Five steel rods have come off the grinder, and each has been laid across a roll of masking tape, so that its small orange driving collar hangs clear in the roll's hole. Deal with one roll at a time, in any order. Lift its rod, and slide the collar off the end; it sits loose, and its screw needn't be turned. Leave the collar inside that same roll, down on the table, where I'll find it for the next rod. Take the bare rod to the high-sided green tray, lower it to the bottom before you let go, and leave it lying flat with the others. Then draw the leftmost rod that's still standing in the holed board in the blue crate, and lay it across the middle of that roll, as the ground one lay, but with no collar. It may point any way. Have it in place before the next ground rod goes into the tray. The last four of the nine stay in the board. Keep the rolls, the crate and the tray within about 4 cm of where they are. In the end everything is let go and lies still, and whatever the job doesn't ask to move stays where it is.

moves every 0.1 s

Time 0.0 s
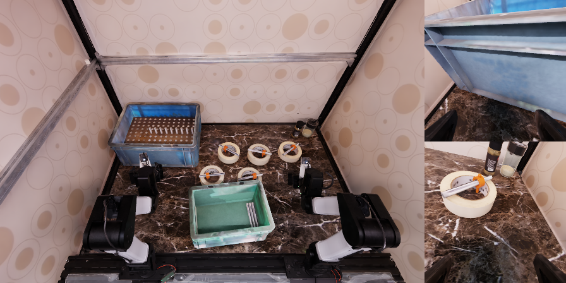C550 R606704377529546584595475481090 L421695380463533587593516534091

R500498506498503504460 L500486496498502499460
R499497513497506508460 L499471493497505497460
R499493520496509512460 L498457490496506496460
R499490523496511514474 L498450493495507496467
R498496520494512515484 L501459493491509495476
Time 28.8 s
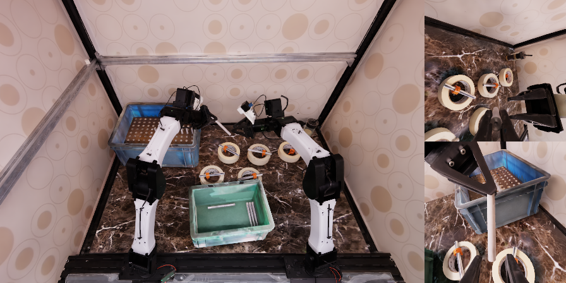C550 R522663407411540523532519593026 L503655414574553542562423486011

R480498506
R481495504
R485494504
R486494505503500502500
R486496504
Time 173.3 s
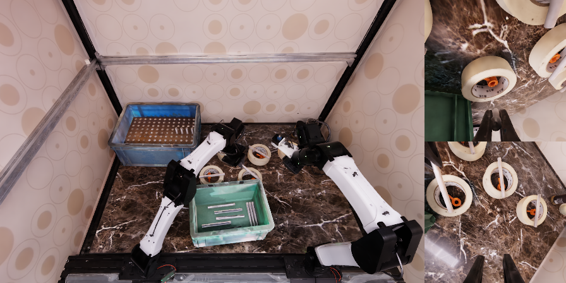C550 R574667367490587549571472565020 L533693378545589497561471573011

L499499497
L499499499
L499499500
hold
hold
hold
L500498501
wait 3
L500498501
L502507500500500500507
L504516499
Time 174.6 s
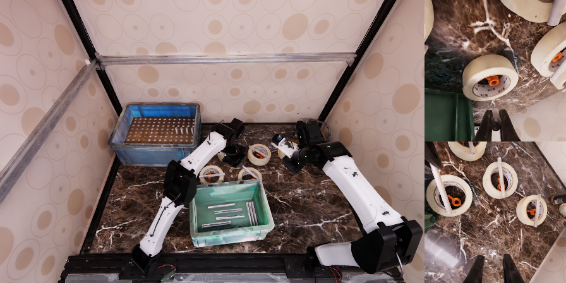C550 R574667367490587549571472565020 L533693378545589497562471573011

L503523498
L503523499
L504515505
L504510509503499498500
L502513509503499499500
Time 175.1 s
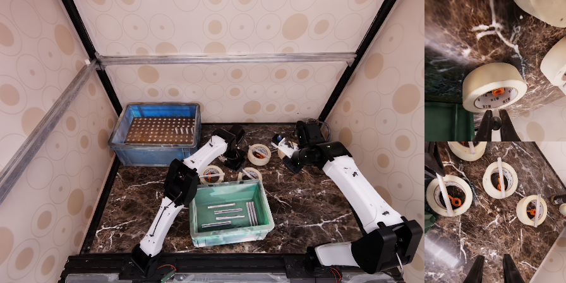C550 R574667367490587549571472565020 L534701377546589495562472573011

L502516508
L501518507
L500519506
L499520505
L498522504500499503500
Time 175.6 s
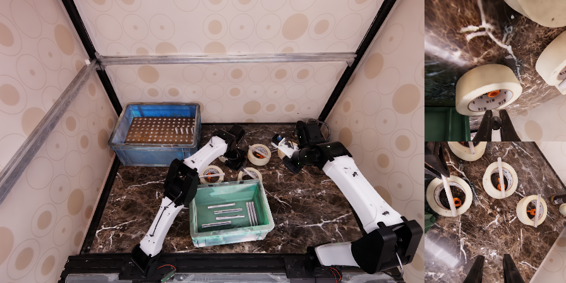C550 R574667367490587549571472565020 L536701379548588497562469573011

L499525504499499503500
L498526503499499503500
L498525502499499504500
L496524502499499504500
L495523501499498505500
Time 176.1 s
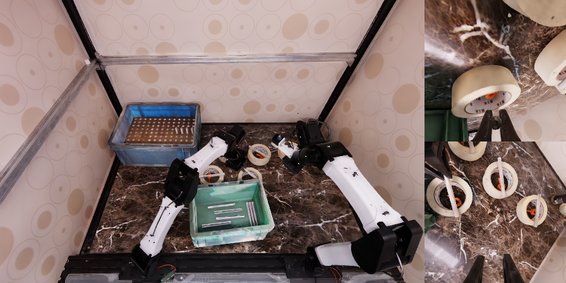C550 R574667367490587549571472565020 L537702379550587497561468572011

L495522501499498505500
L495522501499498505500
L494520501499499505500
L494518500499499505500
L494514499499499505500
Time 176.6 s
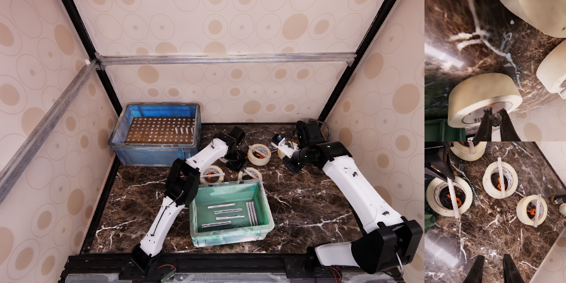C550 R574667367490587549571472565020 L537706380549587497560468573011

L494507499499500504500
L495504498499500503500
L495503498
L496500498
L497499498
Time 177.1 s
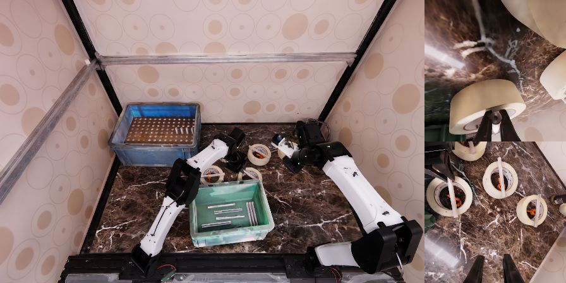C550 R574667367490587549571472565020 L537708380547588498561470574011

L497499498
L497499498
L498499498
L498498498
L498499498
L499499498
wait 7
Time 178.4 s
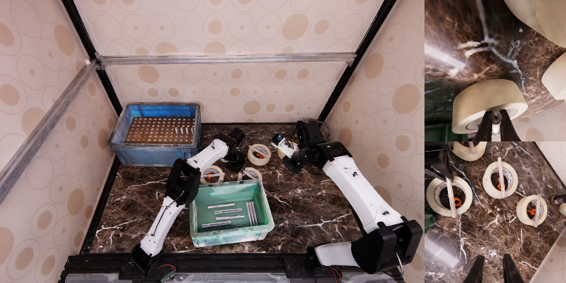C550 R574667367490587549571472565020 L536708380546589497561471573011

L500499499500500500521
L500499499500500500521
L499500499499500500514
L499502498
L500502498
L500502498
L499496497
L499490497
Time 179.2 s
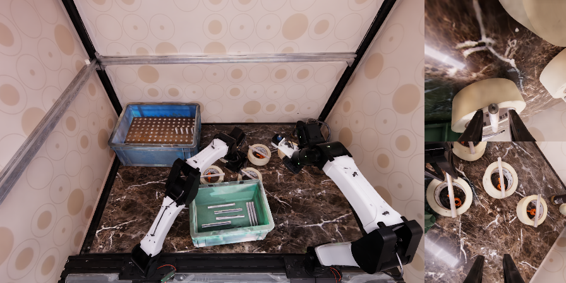C550 R574667367490587549571472565020 L536707380547588498561470573031

L498478495
L498466495
L495447500503496498500
L494429505507492496500
L487418508510489494500
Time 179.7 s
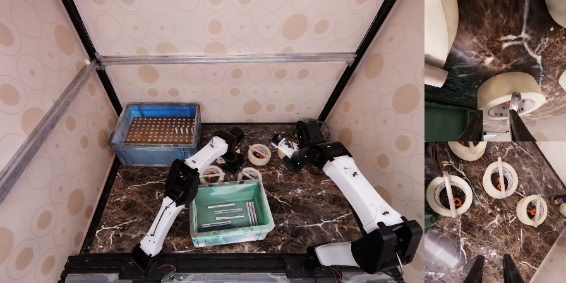C550 R574667367490587549571472565020 L530705374537592489563483576031

L494422511512491492500
L489417513514490491500
L480422514513489491500
L470423513511487492500
L465428515511487492500
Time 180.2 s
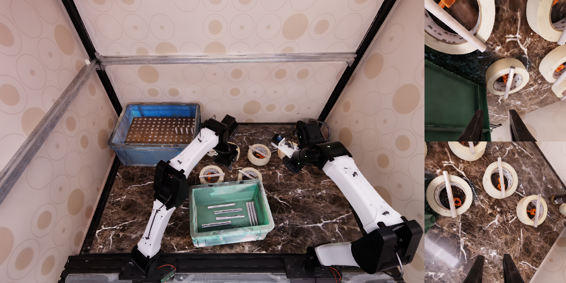C550 R574667367490587549571472565020 L519683373536593498554481582031

L464437514510488492500
L469448514510489492500
L470458515509491492500
L469462518509491492500
L469463521510492491500
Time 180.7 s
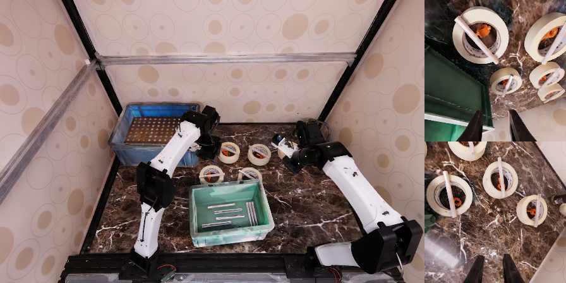C550 R574667367490587549571472565020 L504674374535594501544482588031

L467464522510492490500
L468465521511494490500
L472466520512495490500
L484468517512498490500
L489469516513499490500
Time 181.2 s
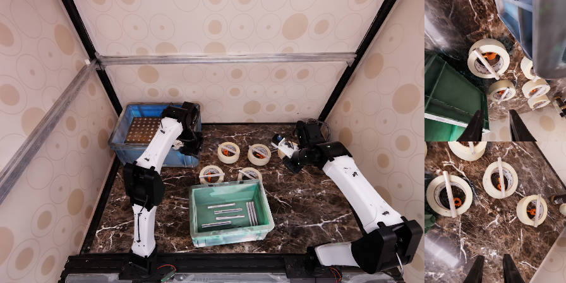C550 R574667367490587549571472565020 L487672378535594504533484593031

L492469516513499490500
L491469516513499491500
L492468518514498491500
L495469516514499491500
L498469515514499491500
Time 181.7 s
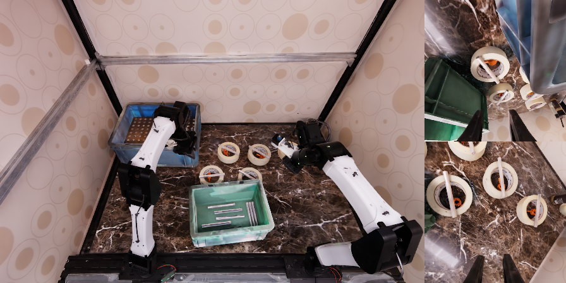C550 R574667367490587549571472565020 L480672379536593504530484594031

L499469516514499491500
L499469517514499492500
L498469517514499492500
L499470516514500492500
L502469516514500492500
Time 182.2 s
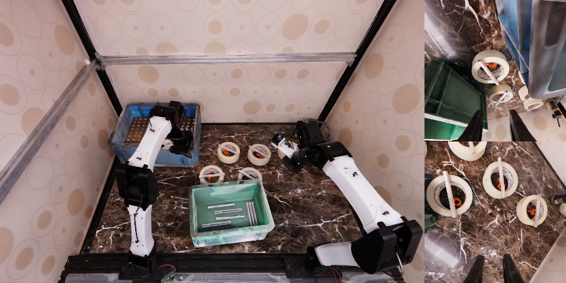C550 R574667367490587549571472565020 L477672380537593504528484595031

L504470515514500492500
L506470515514500493500
L507470515514500493500
L506470515515500493500
L507470516515500493500
L506472516514500493500
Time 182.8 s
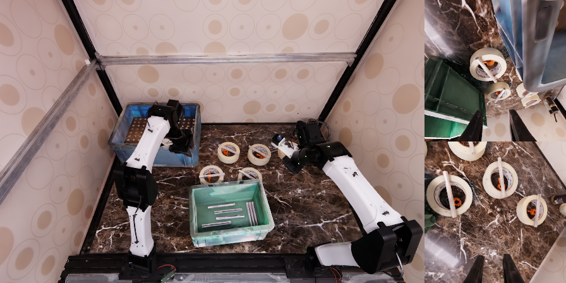C550 R574667367490587549571472565020 L477668380540591508527480594031

L505478514511500495500
L503488512507500497500
L502497508504500499500
L501501504
L500503501
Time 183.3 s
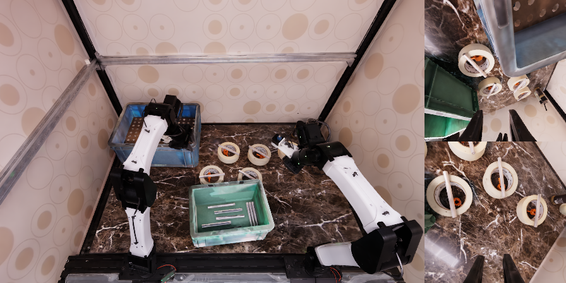C550 R574667367490587549571472565020 L478664384543589516526471592031

L500503499
L499503498
L499503498
L499503498
L499503498
L499503498
L499502498
L500501499
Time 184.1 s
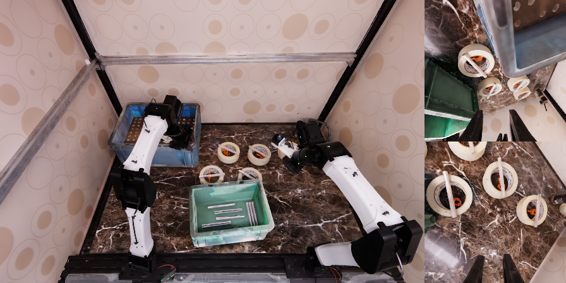C550 R574667367490587549571472565020 L478664384543589516526471592031

hold
hold
hold
hold
hold
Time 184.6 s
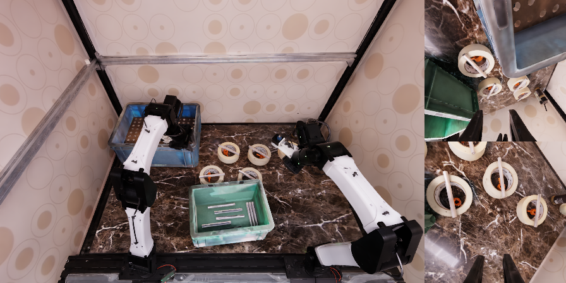C550 R574667367490587549571472565020 L478664384543589516526471592031

hold
hold
hold
hold
hold
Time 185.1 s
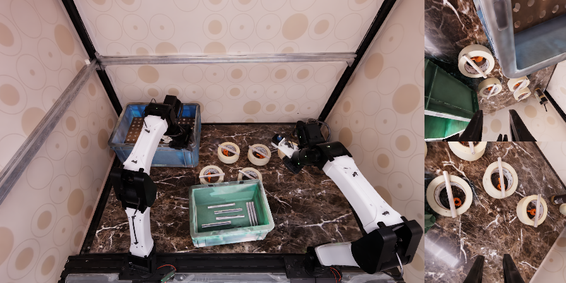C550 R574667367490587549571472565020 L478664384543589516526471592031

done
